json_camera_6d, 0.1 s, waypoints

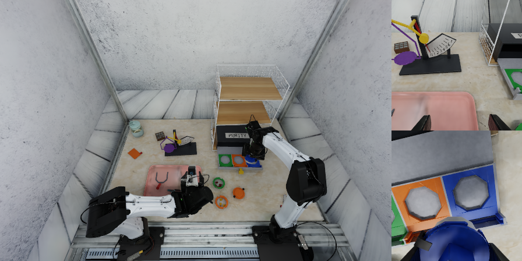R 304 144 905, 6 53 85, 97 18 -18, 64. L -13 214 806, 2 -52 86, 100 0 -3, 56. Camera 890, 0 -66 -75
{"right": {"position": [0.304, 0.144, 0.905], "rotation": [0.251, -0.829, 0.499, 0.966, 0.182, -0.183], "gripper": 0.064}, "left": {"position": [-0.013, 0.214, 0.806], "rotation": [-0.015, -0.856, -0.517, 1.000, 0.000, -0.028], "gripper": 0.056}}

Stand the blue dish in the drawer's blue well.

{"right": {"position": [0.324, 0.129, 0.926], "rotation": [0.051, -0.874, 0.483, 0.998, 0.028, -0.055], "gripper": 0.054}, "left": {"position": [-0.043, 0.222, 0.802], "rotation": [0.012, -0.909, -0.416, 1.000, 0.014, -0.002], "gripper": 0.056}}
